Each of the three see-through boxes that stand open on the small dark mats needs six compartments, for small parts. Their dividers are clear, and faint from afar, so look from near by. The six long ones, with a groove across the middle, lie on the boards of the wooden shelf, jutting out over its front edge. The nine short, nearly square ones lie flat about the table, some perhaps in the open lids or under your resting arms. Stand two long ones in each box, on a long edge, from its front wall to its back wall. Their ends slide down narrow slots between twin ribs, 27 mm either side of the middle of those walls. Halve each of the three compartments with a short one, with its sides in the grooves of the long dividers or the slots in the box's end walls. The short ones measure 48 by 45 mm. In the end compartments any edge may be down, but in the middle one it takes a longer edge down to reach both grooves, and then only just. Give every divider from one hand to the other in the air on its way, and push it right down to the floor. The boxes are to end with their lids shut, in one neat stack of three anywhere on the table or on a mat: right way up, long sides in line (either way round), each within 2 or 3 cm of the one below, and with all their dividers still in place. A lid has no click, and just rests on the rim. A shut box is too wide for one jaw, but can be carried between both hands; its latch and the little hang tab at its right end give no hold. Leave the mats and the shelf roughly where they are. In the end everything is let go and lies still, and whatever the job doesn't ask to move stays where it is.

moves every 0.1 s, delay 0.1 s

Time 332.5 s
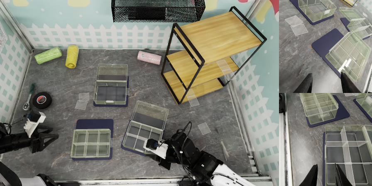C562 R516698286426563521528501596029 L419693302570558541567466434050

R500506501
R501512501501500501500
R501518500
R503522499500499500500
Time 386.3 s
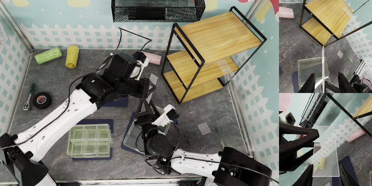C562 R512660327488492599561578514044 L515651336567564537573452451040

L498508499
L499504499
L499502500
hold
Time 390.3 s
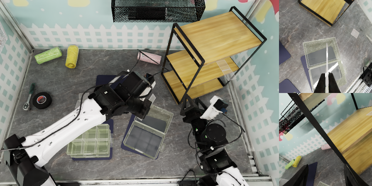C562 R556661331485508599583555508062 L512667322548583529577476441006

R528507512494490487500 L488527482500505517494
R516502509496490490500 L490524485499504514494
R512502508496488490500 L490528484499505515494
R514504509496488489500 L489529485499504517494
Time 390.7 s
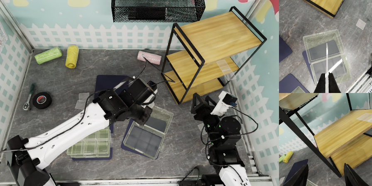C562 R566663334481517597589545509062 L511672317539588527576486437006

R529503512496490487500 L488532483499505519494
R518502509497491490500 L490527486498504515494
R516501509498489490500 L489527485498504516494
R518502510497489489500 L487527485499504517494
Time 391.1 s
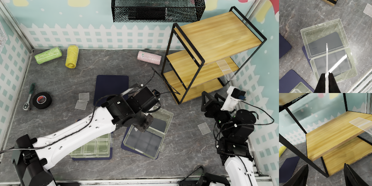C562 R576664338481522596592538510062 L511677313531592526574494433006

R531503514496491487500 L487530482499505519494
R521501510498492490500 L488525485499504515494
R519502509498491490500 L487529483499503514494
R523504510497491489500 L485532483499502513494
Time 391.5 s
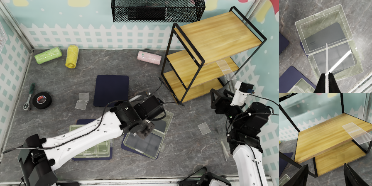C562 R586664341479527594595528513062 L510684308521595524571502429006

R533505514496492488500 L485537480499502513494
R524505510497494490500 L490527486500501509494
R522506509496493490500 L494516493501500506494
R523508508496493490500 L497507501501498503494
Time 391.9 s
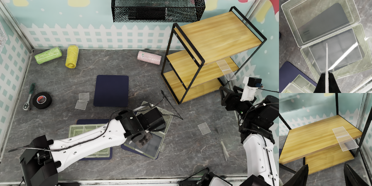C562 R597664345479532592597518516062 L507692302512597522567508427006

R529507512495493490500 L496505503501498502494
R526508509496494491500 L495505502500498503494
R516511510496494493500 L495505501500498503494
R509512511497494495500 L494506500499498503494
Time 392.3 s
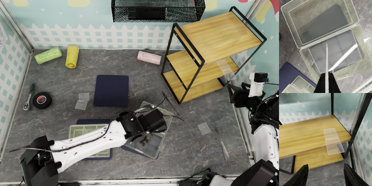C562 R606664349479537590598508519062 L508692303513596524567509427006

R507513512497495497500 L495504500499499503494
R507511511497497498500 L495503499
R507509510498497498500 L496502499
R506508509498498499500 L497500499
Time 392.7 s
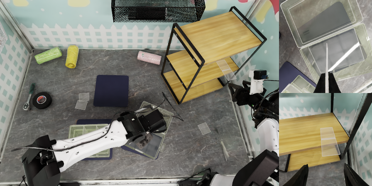C562 R609666352478540589597504522062 L507693303510597523568510427006

R506508508
R506509508498499500500
R506509508498499499500
R505509507
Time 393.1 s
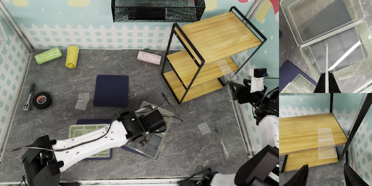C562 R610667354478541588597502524062 L507694302509597523568511427006

R504508505
R502507503
R502507503
R502507502
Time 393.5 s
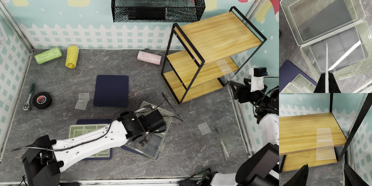C562 R611667355477541588597501524062 L506694302509597523568511427006

R502507503
R502507502
R501505501
hold
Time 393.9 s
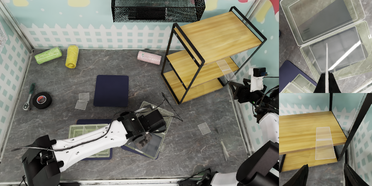C562 R611668356477542588597502524062 L506694302509597523568511427006

hold
hold
R497506509 L501501504501499499494
R495510516501500499500 L501503506501499498494
R495512519 L501504507
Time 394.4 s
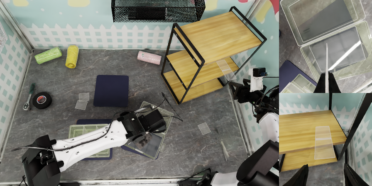C562 R611670357477543587597502524062 L506694303509597523568511428006

R494509519 L501506505
R497505517 L502506502
R498503515 L503506501
R499501512 L503505501
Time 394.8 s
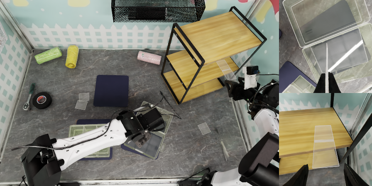C562 R610674361477544587597501525062 L506695304510597523569510429006

R499497509 L503507501
R500494506 L502510500
R500494505 L501509500
R499495504 L502510500
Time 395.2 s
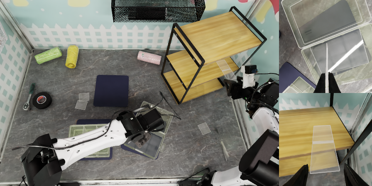C562 R610675363478544587597501524062 L506696304510597524569510429006

R499496504 L503510501
R499496503 L503510501
R499498502 L503508500
L503506500
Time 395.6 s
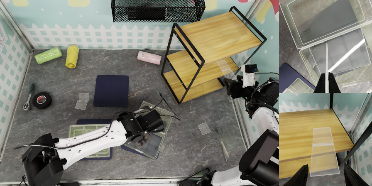C562 R609674364478542588597501524062 L506698304510597524569510429006

L502504500
L502504500
L502504500
L502504500
